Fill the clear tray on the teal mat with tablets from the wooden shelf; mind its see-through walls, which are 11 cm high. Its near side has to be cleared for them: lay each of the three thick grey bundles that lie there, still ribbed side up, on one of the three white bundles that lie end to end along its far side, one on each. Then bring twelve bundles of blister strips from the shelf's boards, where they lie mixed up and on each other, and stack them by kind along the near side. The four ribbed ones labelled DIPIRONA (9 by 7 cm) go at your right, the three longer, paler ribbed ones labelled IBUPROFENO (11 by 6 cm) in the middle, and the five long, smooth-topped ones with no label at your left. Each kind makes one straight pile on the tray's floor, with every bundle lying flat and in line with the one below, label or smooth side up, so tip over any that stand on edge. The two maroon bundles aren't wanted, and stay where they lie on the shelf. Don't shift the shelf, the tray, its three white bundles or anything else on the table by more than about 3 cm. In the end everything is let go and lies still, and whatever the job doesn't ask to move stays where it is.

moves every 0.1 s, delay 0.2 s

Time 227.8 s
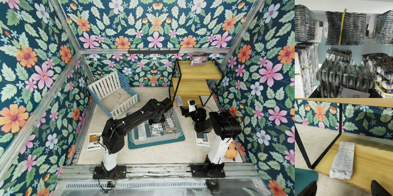C551 R574701395471523593595498530076 L510683347500597524598495518056

R498517501498503502500 L495517497498502504490
R498517500497503502500 L496515498498502504490
R498517500497502502500 L496515498498502504490
R498517499497502502500 L496514498498502504490
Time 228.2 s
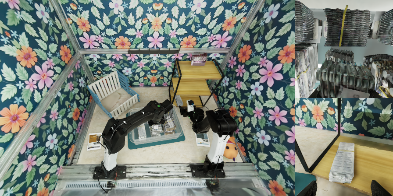C551 R573702396473521594596498528076 L510687347499597523598497518056

R498518499497502502500 L495516497498502504490
R499516498497502502500 L495513497498502504490
R500514498497502502500 L495511497498502504490
R502511498497502502500 L496507497498501504490
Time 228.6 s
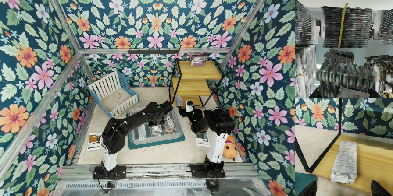C551 R571704397473521594596498528076 L510690347499597524598497518056

R503511498497502502500 L495506497498501504490
R503513498496502501500 L494506496497501504490
R502513497496501501500 L494507496497501504490
R502512497496501501500 L494507496497501504490
